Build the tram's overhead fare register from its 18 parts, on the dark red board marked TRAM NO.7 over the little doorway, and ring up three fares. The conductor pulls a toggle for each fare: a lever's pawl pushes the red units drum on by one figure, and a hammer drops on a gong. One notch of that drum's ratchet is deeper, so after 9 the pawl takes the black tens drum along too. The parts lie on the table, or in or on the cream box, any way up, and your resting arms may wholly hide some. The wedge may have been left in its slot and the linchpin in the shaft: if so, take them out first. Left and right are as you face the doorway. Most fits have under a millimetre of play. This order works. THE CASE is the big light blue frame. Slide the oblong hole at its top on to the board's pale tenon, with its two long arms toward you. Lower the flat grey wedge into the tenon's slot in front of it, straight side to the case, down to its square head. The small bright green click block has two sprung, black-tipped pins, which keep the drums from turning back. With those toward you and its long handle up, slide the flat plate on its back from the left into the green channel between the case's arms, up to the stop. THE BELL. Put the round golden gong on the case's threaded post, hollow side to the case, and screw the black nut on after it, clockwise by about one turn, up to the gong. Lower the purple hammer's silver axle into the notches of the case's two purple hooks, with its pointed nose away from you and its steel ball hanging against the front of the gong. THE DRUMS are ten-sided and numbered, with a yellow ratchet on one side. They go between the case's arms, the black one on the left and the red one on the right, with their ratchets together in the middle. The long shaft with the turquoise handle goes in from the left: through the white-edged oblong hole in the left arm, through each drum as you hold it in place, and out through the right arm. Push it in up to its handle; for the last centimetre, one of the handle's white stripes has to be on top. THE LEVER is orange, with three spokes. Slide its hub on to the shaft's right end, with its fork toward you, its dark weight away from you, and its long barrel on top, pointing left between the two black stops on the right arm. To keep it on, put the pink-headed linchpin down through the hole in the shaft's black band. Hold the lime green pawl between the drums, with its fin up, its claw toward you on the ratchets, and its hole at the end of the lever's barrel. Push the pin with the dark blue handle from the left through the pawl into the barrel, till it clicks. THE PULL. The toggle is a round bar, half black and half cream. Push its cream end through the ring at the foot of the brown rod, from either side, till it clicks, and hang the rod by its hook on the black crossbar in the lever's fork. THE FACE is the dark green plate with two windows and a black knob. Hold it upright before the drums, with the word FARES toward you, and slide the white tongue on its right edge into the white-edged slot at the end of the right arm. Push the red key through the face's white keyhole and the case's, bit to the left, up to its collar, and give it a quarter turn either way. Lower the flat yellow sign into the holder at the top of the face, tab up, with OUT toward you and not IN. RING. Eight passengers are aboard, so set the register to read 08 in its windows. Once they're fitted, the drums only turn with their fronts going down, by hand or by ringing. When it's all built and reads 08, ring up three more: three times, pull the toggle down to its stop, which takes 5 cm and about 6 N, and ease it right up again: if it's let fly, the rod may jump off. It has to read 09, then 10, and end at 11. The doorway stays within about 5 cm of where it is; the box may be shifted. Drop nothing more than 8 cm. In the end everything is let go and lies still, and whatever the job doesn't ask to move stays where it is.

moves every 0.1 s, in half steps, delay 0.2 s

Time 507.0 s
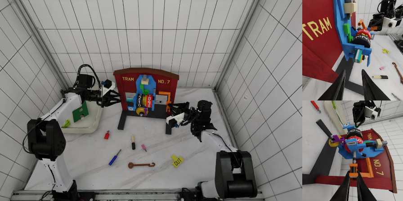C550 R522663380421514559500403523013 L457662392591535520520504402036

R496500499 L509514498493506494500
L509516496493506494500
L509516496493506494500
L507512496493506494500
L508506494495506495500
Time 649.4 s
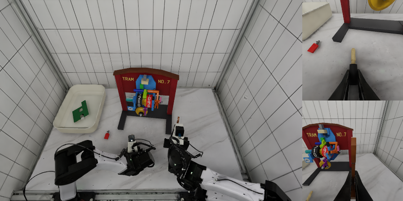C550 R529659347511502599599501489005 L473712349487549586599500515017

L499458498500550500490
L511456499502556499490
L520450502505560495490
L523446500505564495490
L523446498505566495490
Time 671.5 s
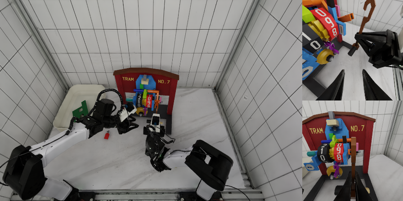C550 R506669368512496599599505489005 L481673360580552530541489409040

R498512501 L500508521506488502500
L499506518506492502500
L500506516506492502500
L500506515505494504500
L500506515503494503500
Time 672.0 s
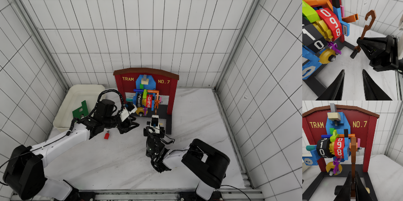C550 R505673368509497599600502491005 L481673361579552533545489411040

L499506512503496503500
L499506510
L500506508
L501506504
L501506502
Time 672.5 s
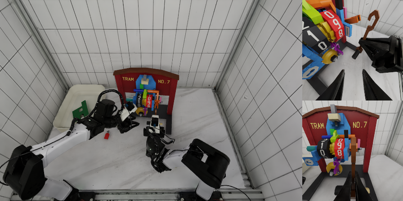C550 R505673368509496599600502491005 L481673362577552536547491412040

hold
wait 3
R503500505
R503500511498500499495
R501500513
R496500515497498497495
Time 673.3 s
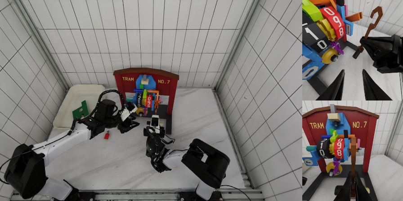C550 R506673369510496599600502490005 L481674363577552536548491412040

R493498517
R491496518
R490492514
R487492509
R488492505
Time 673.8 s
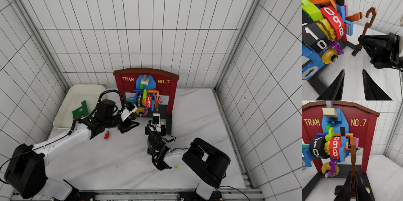C550 R507674371511498599599499489005 L481674363577552536548491412040

R488492505
R490490506
R490490506
R491492504
R495496503
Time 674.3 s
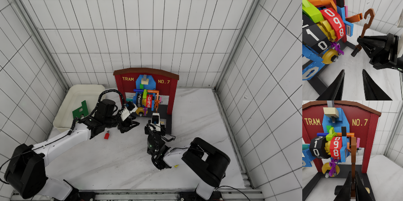C550 R507673372510498599599499490005 L481674363577552537547491412040

hold
hold
hold
hold
hold
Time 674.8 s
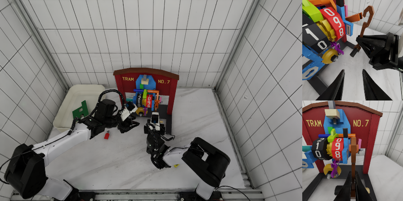C550 R506673372509498600600500491005 L481674363577552536547491412040

hold
R502500501
R501500502
hold
R501500502
R501500502
R501500504
R501500504
hold
R499500502
R499500502
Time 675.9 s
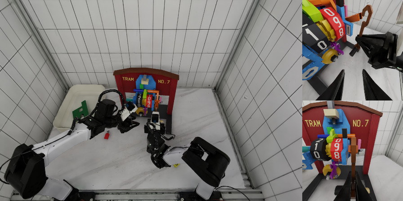C550 R506673373509498600600500491005 L481674363577552536547491412040

R499500504
hold
R500500508
R501500511
R503500513
R500502515
R500502515
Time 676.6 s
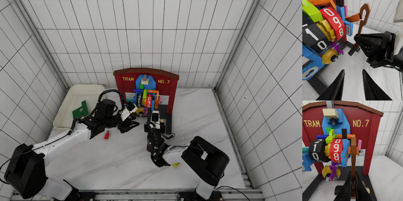C550 R506672374510497600600501490005 L481674363577552536547491412040

R498502514498498501495
R498502508
R497502503
hold
hold
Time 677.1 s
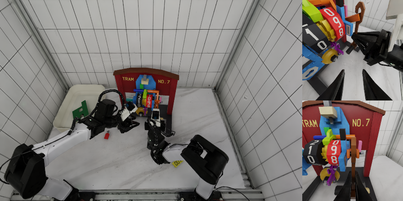C550 R506672377509498600600501491005 L481674363577552536547491412040

hold
hold
hold
hold
hold
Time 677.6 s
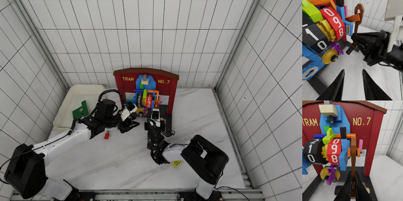C550 R506673377509499600600501491005 L481674363577552536547491412040

R500500500
R500502500
R500506500
R500508500
R502510501
R502512501
R502512499
R502514499
R502514499
R502512499
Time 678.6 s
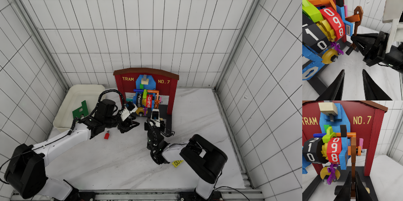C550 R506674377509499600600501491005 L481674363577552536547491412040

R505512497
R505512497
R505512497
R505512497
R505508497
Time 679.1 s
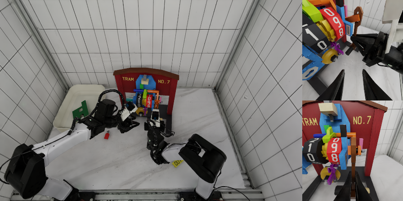C550 R506674377509498600600502491005 L481674363577552536547491412040

R502502499
hold
hold
hold
hold
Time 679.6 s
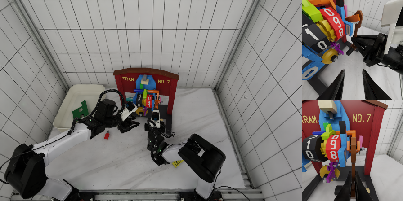C550 R506675377509498600600502491005 L481674363577552536547491412040

R502500501500500500524
R502502501500500500524
R500502500500500500518
hold
hold
hold
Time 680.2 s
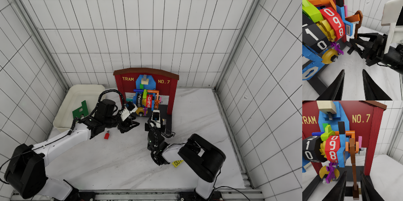C550 R507675377509498600600502491028 L481674363577552536547491412040

hold
hold
hold
hold
hold
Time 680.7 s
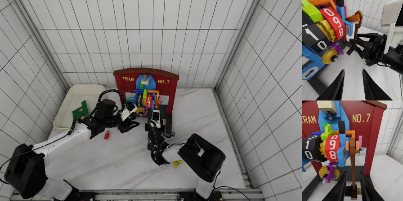C550 R506675377509498600600502491028 L481674363577552536547491412040

hold
hold
hold
hold
hold
